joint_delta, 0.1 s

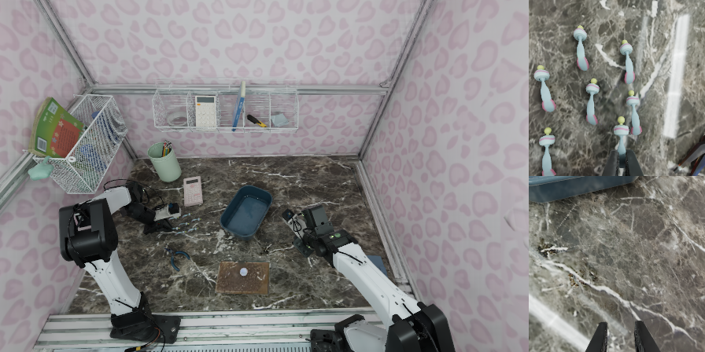R joints 25 71 48 -34 0 -25, 285 -168 117, 47 23 -85, 71 -67 21, 23. L joints 20 113 74 -59 29 95, 326 331 29, 4 -51 -86, -96 -27 11, 8. Camera -91 -70 877, 64 5 -76, 7 -100 0

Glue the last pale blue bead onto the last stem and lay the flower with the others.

R435518523474329479501 L512476459592451468492
